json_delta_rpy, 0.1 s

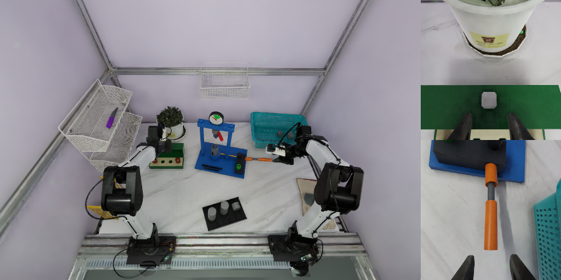R 380 -288 115, 29 44 -85, 96 -16 25, 38. L 462 298 113, 66 0 -75, -1 -100 0, 37. Camera -117 57 869, 63 -1 -77, -1 -100 0

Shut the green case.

{"left": {"position": {"x": 2.9, "y": 0.2, "z": -2.5}, "rotation": {"roll": 0.0, "pitch": -0.2, "yaw": 0.0}}}
